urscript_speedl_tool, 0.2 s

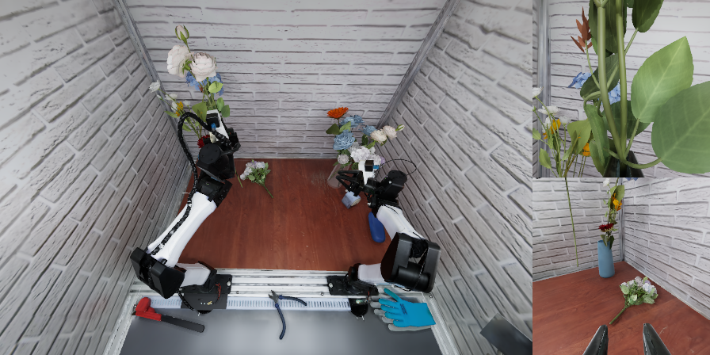R 312 584 481, -88 0 47, 47 2 88, 22. L -151 355 526, -18 -32 93, 98 -8 17, 4. Camera 894, 1 78 63, 100 -1 0

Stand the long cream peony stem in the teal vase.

speedl(in_tool([0.000, 0.000, 0.000, 0.00, 0.00, 0.00]), a=5) # right
rq_move(193) # right
speedl(in_tool([0.053, -0.242, 0.137, 0.09, 0.21, 0.01]), a=5) # left
rq_move(255) # left
